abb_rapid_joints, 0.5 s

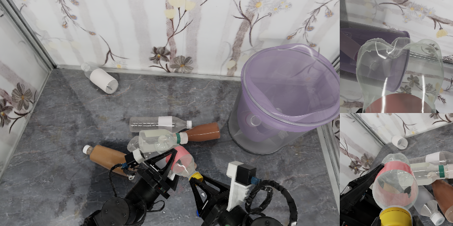R joints 43 56 33 8 1 39, 261 -62 232, 71 65 -26, 40 -68 -62, 29. L joints -47 96 31 71 -13 -106, 319 -4 208, 80 -59 11, 9 29 95, 57. Camera 149 -9 751, 49 5 -87, 9 -100 -1
T_ROB_R: MoveAbsJ [43.3,55.9,33.2,8.1,1.4,39.2], vmax, fine, tool0;
T_ROB_R: g_MoveTo 28.8;
T_ROB_L: MoveAbsJ [-47.4,95.6,31.2,71.0,-13.2,-105.7], vmax, fine, tool0;
T_ROB_L: g_MoveTo 56.7;

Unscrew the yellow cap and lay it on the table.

T_ROB_R: MoveAbsJ [44.3,54.3,32.8,7.4,3.4,-29.1], vmax, fine, tool0;
T_ROB_R: g_MoveTo 0.0;
T_ROB_L: MoveAbsJ [-47.0,95.5,31.1,70.5,-12.5,-105.6], vmax, fine, tool0;
T_ROB_L: g_MoveTo 16.6;
